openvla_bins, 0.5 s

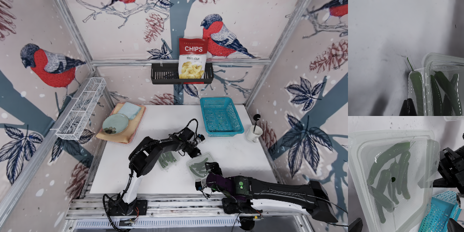R 193 310 783, -25 -6 97, -26 -96 -12, 90. L 168 253 909, 74 53 42, 32 27 -91, 0. Camera 898, 0 -64 -77

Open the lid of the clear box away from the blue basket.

125 120 130 128 128 128 238 130 132 125 128 128 128 0
